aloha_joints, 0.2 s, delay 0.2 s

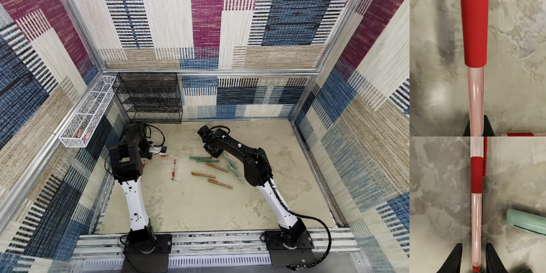R joints 38 147 132 -62 15 79, 461 -5 20, 31 -7 -95, -66 -73 -17, 25. L joints 10 133 108 -65 2 100, 440 377 21, -1 -3 -100, -100 1 1, 7. Camera -119 58 888, 63 -1 -78, -3 -100 -1
[0.180, 2.314, 1.878, -1.129, 0.032, 1.752, 0.07, 0.660, 2.571, 2.308, -1.078, 0.256, 1.383, 0.26]

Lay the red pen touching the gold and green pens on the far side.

[0.180, 2.314, 1.878, -1.129, 0.032, 1.752, 0.00, 0.660, 2.578, 2.307, -1.077, 0.257, 1.383, 0.23]
